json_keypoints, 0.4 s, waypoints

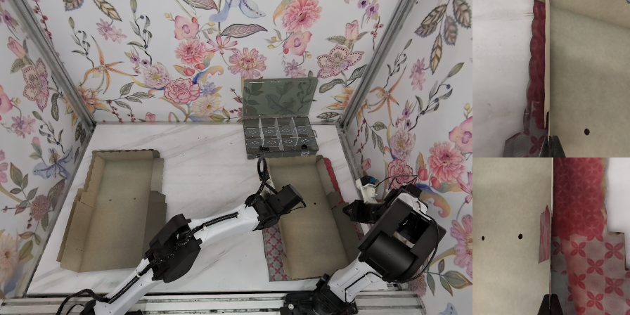R 259 -458 74, 50 35 -79, -3 -90 -43, 2. L 325 -225 62, 62 -29 -73, -1 -93 36, 2. Camera -108 -28 900, 60 -8 -79, -11 -99 2
{"right": {"points": [198.4, -500.4, 169.1, 259.1, -448.3, 79.0, 258.4, -467.8, 69.8]}, "left": {"points": [251.0, -189.9, 150.2, 324.7, -235.1, 66.2, 324.9, -214.8, 58.3]}}

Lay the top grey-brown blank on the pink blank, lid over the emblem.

{"right": {"points": [198.4, -501.0, 162.8, 259.0, -451.0, 71.5, 258.4, -469.3, 63.3]}, "left": {"points": [251.1, -191.9, 149.2, 324.8, -237.6, 65.6, 325.0, -219.1, 58.0]}}
